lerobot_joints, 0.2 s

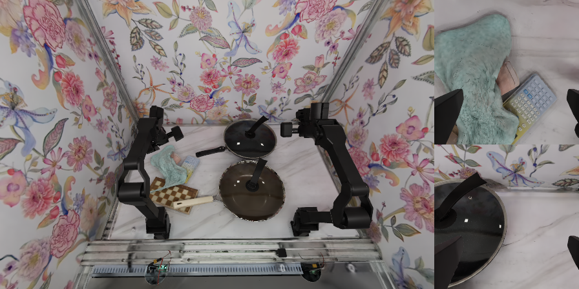R joints 0 71 76 -45 -1 -1, 357 -301 290, 76 2 -64, 3 -100 0, 86. L joints 0 88 82 -60 1 -25, 357 304 187, 39 -2 -92, 38 -90 18, 86. Camera -225 61 880, 64 -1 -77, -1 -100 -1
{"right_j1.pos": 0.4, "right_j2.pos": 71.2, "right_j3.pos": 76.1, "right_j4.pos": -45.1, "right_j5.pos": -1.1, "right_j6.pos": -1.1, "right_grip.pos": 100, "left_j1.pos": 0.4, "left_j2.pos": 88.5, "left_j3.pos": 81.7, "left_j4.pos": -59.9, "left_j5.pos": 1.1, "left_j6.pos": -24.8, "left_grip.pos": 100}

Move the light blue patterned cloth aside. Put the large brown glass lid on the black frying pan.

{"right_j1.pos": 0.4, "right_j2.pos": 71.2, "right_j3.pos": 76.1, "right_j4.pos": -45.1, "right_j5.pos": -1.1, "right_j6.pos": -1.1, "right_grip.pos": 100, "left_j1.pos": 0.7, "left_j2.pos": 98.3, "left_j3.pos": 85.2, "left_j4.pos": -66.9, "left_j5.pos": 1.2, "left_j6.pos": -38.0, "left_grip.pos": 100}
